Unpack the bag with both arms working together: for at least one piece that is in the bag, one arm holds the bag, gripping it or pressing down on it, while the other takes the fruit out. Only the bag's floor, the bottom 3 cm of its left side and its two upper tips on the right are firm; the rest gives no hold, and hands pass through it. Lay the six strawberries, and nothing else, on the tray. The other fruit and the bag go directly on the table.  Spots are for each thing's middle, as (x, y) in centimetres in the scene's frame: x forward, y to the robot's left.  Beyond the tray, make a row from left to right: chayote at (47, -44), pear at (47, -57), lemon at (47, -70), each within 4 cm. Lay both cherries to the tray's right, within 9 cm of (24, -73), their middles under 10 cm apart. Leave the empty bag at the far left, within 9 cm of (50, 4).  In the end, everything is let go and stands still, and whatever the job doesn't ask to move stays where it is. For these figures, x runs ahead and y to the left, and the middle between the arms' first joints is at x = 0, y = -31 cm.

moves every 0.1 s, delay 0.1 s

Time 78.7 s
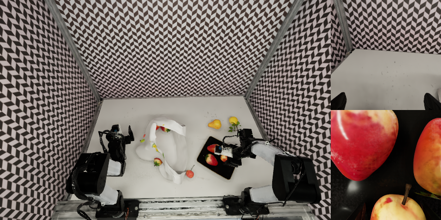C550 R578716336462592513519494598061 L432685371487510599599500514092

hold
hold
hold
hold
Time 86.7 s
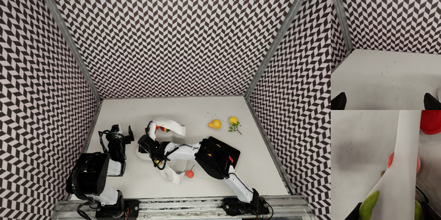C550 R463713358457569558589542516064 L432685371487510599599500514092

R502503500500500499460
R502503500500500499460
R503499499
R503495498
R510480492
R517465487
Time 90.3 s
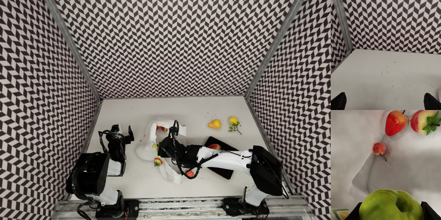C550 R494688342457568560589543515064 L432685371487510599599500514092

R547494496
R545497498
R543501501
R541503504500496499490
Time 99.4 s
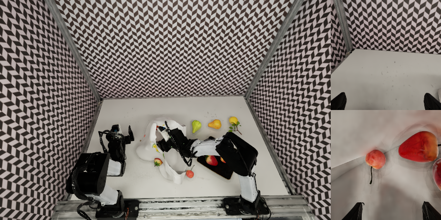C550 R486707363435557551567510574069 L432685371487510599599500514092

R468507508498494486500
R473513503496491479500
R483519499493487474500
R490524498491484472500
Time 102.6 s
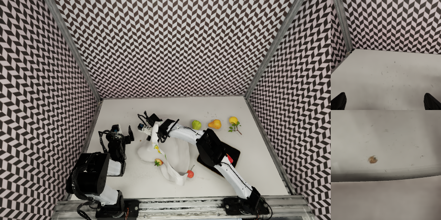C550 R470717368454587517535500594037 L432685371487510599599500514092

R495476501504502503490
R495477501504502503490
R496477501504502503490
R498480503503502503490
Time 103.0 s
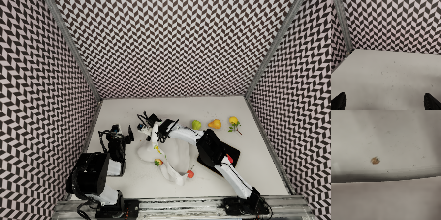C550 R469716367454587518536500593037 L432685371487510599599500514092

R499487504502501502490
R500497504
R500504503
R501504502
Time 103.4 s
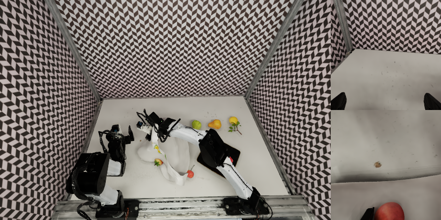C550 R469711368452585520536499593037 L432685371487510599599500514092

R500504502
R500504502
R500504501
R499504501
R499504500
R499504500
R500505500
R500505500
R509499490500502499490
R518494480501504499490
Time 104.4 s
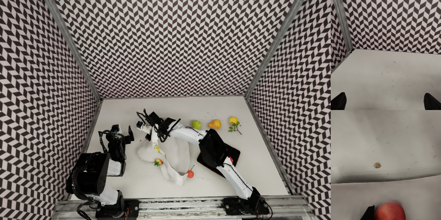C550 R468710368451585521536498593037 L432685371487510599599500514092

R530489472502506499490
R531471471504508501490
R524456476508508505490
R524456480509509506490
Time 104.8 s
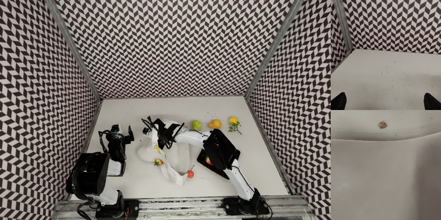C550 R480714359459589520541498591037 L432685371487510599599500514092

R529466480508510504490
R534476479506510502490
R537480479505511501490
R538480480505511502490
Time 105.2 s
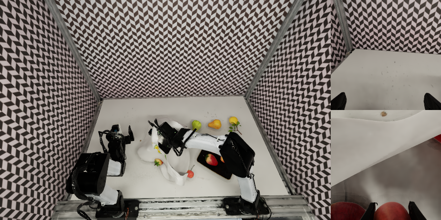C550 R489706351459587528548494588037 L432685371487510599599500514092

R538479481506511502490
R539480483506512502490
R541482484506512502490
R542485484505512502490
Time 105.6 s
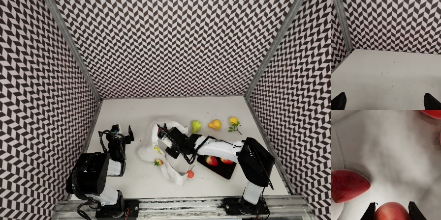C550 R500703346462586534555491583037 L432685371487510599599500514092

R545487486505512501490
R545488487505512501490
R546489489505513501490
R548491489504513501490
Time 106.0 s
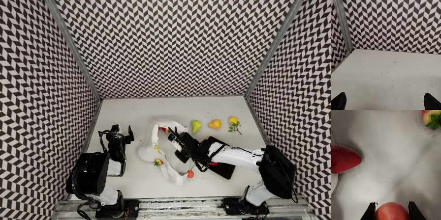C550 R513700341465584541563488577037 L432685371487510599599500514092

R550493491504513501490
R553495492503514500490
R554498492502514499490
R554500491501513499490
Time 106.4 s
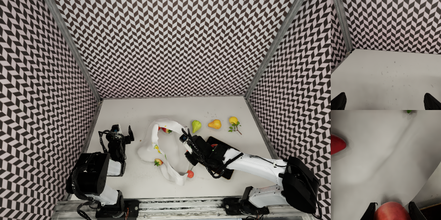C550 R526697338468582548571487569037 L432685371487510599599500514092

R554502491500513499490
R555503491499512499490
R555504491499512498490
R554506490499511498490
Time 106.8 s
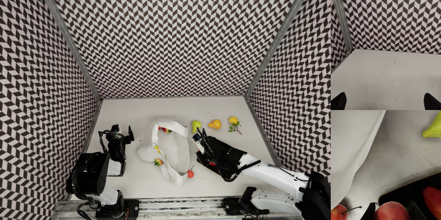C550 R543695338474580554581487558037 L432685371487510599599500514092

R552508489498509498490
R551510489497508498490
R549510489496507498490
R547512489495505499490
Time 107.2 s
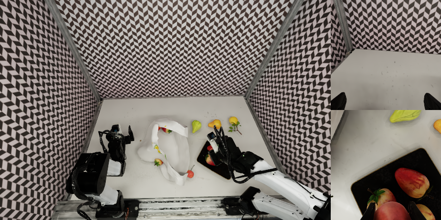C550 R559694338482579558589487545037 L432685371487510599599500514092

R545513488495504499490
R543514488495503499490
R540515489495502500490
R538515490495501500490
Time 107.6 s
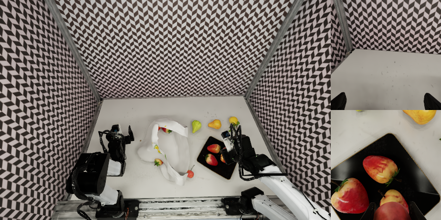C550 R574695339489580559593488534037 L432685371487510599599500514092

R536515491495501501490
R534516493495499501490
R533517494495499502490
R532517496495499502490
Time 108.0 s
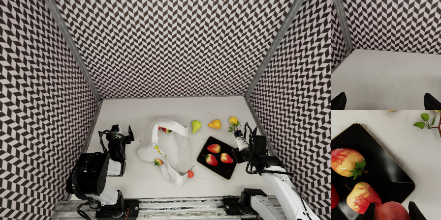C550 R592697339496582557597489523037 L432685371487510599599500514092

R531516500497498502490
R531513504499498501490
R532509509502498501490
R533509512503498500490
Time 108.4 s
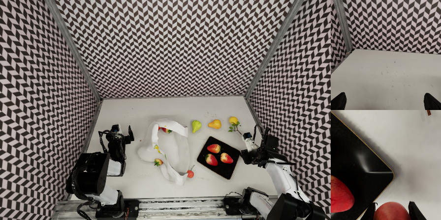C550 R603704338497587549598493518037 L432685371487510599599500514092

R532510514504499500490
R528510513504499499490
R520507511504498499490
R514506511505497499490
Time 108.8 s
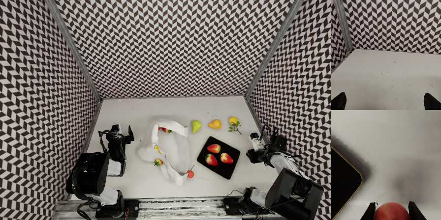C550 R616710340498588547599495513037 L432685371487510599599500514092

R510507510505497499490
R508508508504497500490
R506508506503498500490
R504506505503498500490
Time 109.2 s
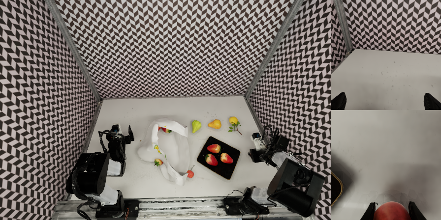C550 R620714343499588548599494513037 L432685371487510599599500514092

R503505504503498500490
R500503503503498500490
R499504501502498501490
R497506501502498501490
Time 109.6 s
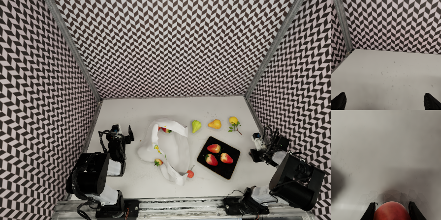C550 R622715344500587549599493513037 L432685371487510599599500514092

R496509500501498502490
R495507499
R494505497501498502518
R493503496501498502518
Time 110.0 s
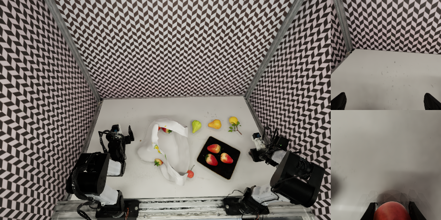C550 R623717345500587550599492513038 L432685371487510599599500514092

R493503496501498502516
R492504495500498502500
R492504494500498503500
R493504494
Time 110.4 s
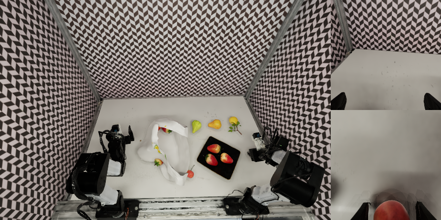C550 R623717345500586551599492514054 L432685371487510599599500514092

R495502496
R497500498
R498499499
hold
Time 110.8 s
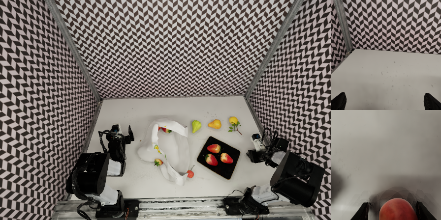C550 R622718344498586551599494515054 L432685371487510599599500514092

hold
hold
R496486494 L513506495498501500472
R493473489 L525511489496502500472
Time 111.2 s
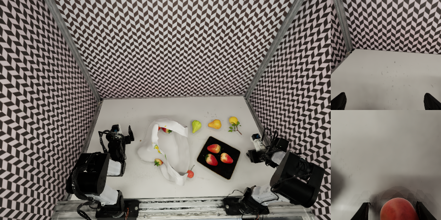C550 R621717344497586550599494515054 L433685371487510599599500513085

R486464486501499498516 L528515487491504500460
R481463485501498498516 L520514488487503501472
R476466485500497499508 L512512490484503501485
R470472485499497500512 L511516492481503501500
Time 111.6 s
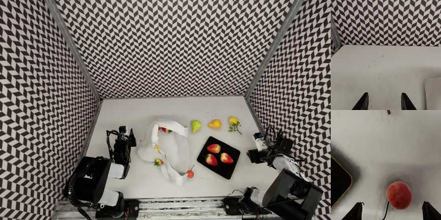C550 R618706340500584555598490515069 L442686368494516598600501506038

R467474486499497500512 L513522494479505501500
R467475487500498499507 L514524494477506502500
R466478488500500499500 L514525492477507502500
R465481489500501499500 L516522492478508501500
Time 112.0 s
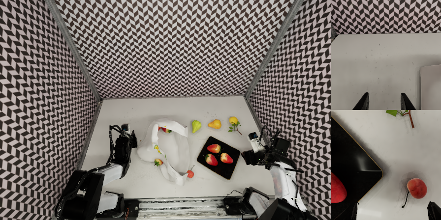C550 R606697337497581558596488523081 L445689367497532595600503502037

R466484490500502498500 L516521491478508500500
R467487492500503498500 L517521491478509500500
R468489494501505498500 L517520491479509500500
R470489496502506498500 L517518491480509500500
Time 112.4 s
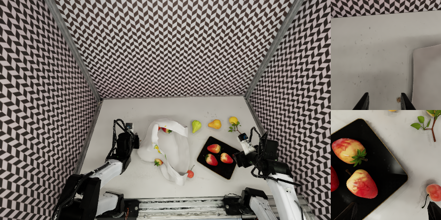C550 R591691334492580560594485532082 L449694365503549587600504494037

R472489499504508497500 L519523492480509500500
R473490503505509497500 L521528492479509501500
R473489506507510497500 L521532491479509501500
R473489511508511498500 L517529493485506500500
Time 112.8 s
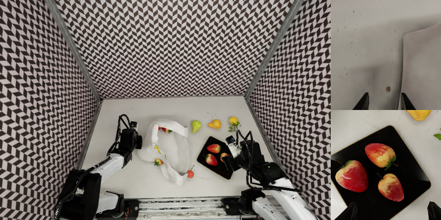C550 R576690330488579560590483540082 L455699364510564576599502485037

R472487516510511498500 L512523497491504500500
R470484520512511499500 L509520500496502499500
R466481524515510501500 L507516504
R462480526517509503500 L506512506
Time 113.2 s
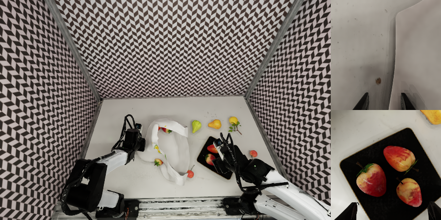C550 R564693329492580560588478542082 L458707363512572568598502481037

R460481526517508504500 L504512506
R458482527517508505500 L504512504
R456482529517507506500 L503513503
R455483530517507507500 L503513502
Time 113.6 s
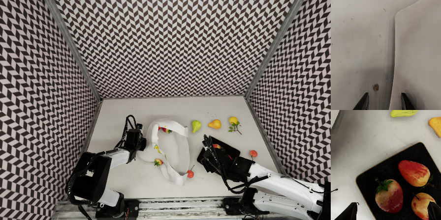C550 R552694332493576564587472541082 L459711365513571569598501481037

R454485531517506507500 L503512502
R453486531517505507500 L502511502
R452486531516505507500 L502510501
R452487532516505507500 L502509500
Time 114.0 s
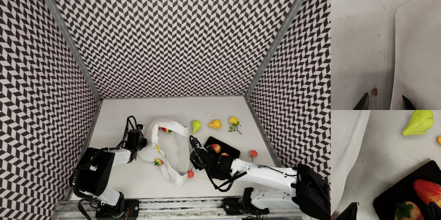C550 R539696337493571570586469540082 L459714367513571569598501481037

R453488534516505508500 L501509499
R454490534516504507500 L501509499
R456492536515504507500 L501508498
R457493537515503506500 L501506497
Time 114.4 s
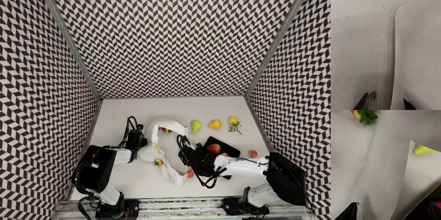C550 R527699344491566575587469537082 L459715367513570570598501481037

R458493538515503506500 L500505497
R462494541514503505500 L500505497
R465495544514504505500 L500505497
R468495546514504505500 L501505497
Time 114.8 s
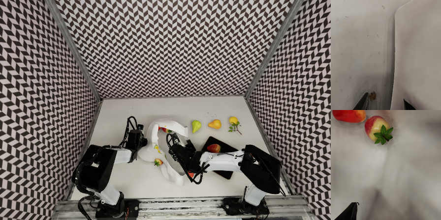C550 R514702352488560579587469537082 L460715367513570570598501480037

R475496546513504504500 L500504497
R481495543511504503500 L500503498
R485493538510504503500
R487493533509503503500
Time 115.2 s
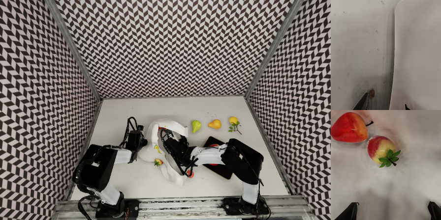C550 R507705364488555583588468534082 L460716367514571569598500480037

R488495527508502503500
R489497522506502502500
R490497519505502502500
R490496517505502503500
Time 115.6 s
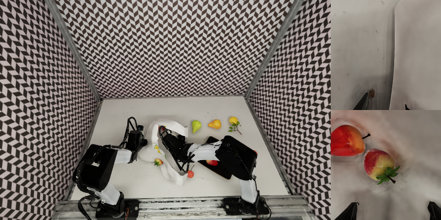C550 R505705370488552584588467533082 L460716367514571569598500481037

R491497517505502503500
R492499517504503503500
R492499517504503502500
R493499515504503502500
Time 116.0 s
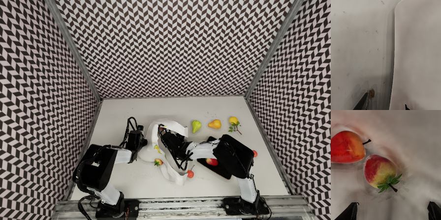C550 R504705373488551585589467533082 L460716367514571569598500481037

R495499512504502502500
R496499509503502502500
R496498508503502502500
R496498508504503502500
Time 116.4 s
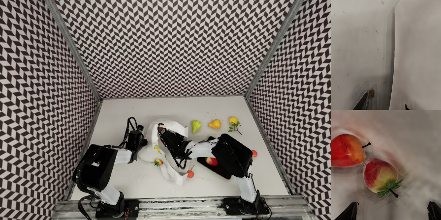C550 R503705374488551585589467533082 L460716367514571569598500481037

R496498508504503502500
R497498507504503502500
R500497505503503501500
R501496503502502501500
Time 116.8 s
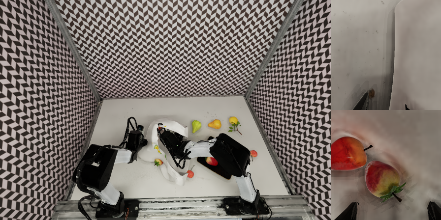C550 R502706376487550586589468532082 L460716367514571569598500481037

R501496502
R501498501
hold
L500500500500500500463
